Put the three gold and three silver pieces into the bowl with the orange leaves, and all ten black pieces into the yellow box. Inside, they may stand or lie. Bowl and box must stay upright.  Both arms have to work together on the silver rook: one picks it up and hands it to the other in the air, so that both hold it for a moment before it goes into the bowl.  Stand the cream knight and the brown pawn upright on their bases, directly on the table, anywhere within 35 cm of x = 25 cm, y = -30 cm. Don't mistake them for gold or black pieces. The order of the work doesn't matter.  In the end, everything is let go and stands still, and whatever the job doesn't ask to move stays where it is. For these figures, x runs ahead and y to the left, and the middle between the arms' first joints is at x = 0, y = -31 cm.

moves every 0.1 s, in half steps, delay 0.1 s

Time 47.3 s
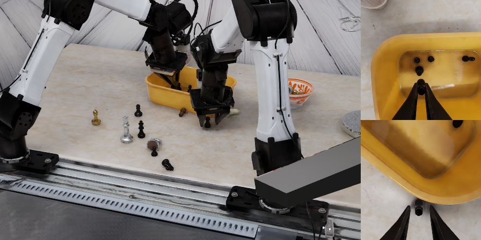C528 R515679580496595532598498518039 L491672625519593532586499450012

R490488512504496505500 L494528494495500504490
R491488512504496505500 L496508495
R493490509503496503500 L501496497
R496494506 L504492501
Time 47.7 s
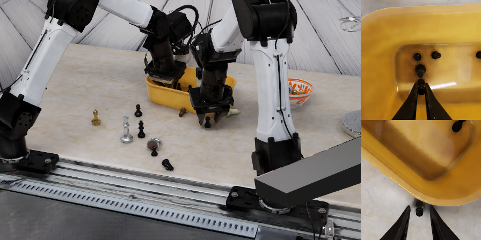C528 R514678581495594533598498519039 L490678624516594529586501450012

R497496503 L503492501
L503492501
L503492501
L502492499
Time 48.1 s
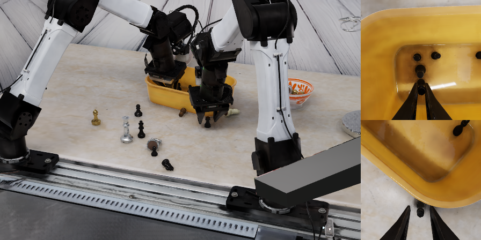C528 R514678582494594534598499520039 L490678624517594529586500450012

L502494499
L502494499
L502494499
L501494502
R500498500500500500461 L501494502500500500514
R500498500500500500461 L500494500500500500514
R500500500500500500483 L502494499500500500512
R500500500500500500489 L501494502
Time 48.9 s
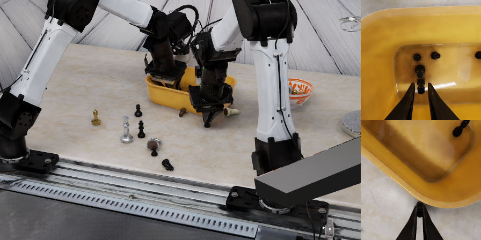C528 R514677582494594534598499520012 L490678624517594529586500450024

R502500499500500500489 L489454487499500503500
R502500499500500500490 L478416474497502503500
R507468483493500498490 L463378452500504500514
R511438466486500497490 L454356438506506494514
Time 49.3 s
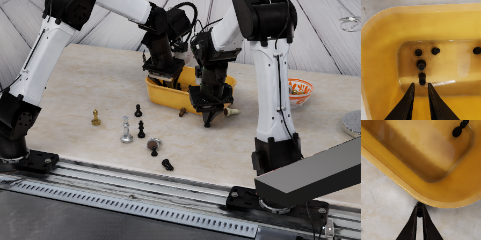C528 R514677582494594534598499520012 L487670621516595528586500450030

R510400481489504498490 L448386425509506490508
R508374499496508499490 L442432417508508493500
R510388535500514500490 L429512409502508499500
R514418550500520500490 L421564403499508503500
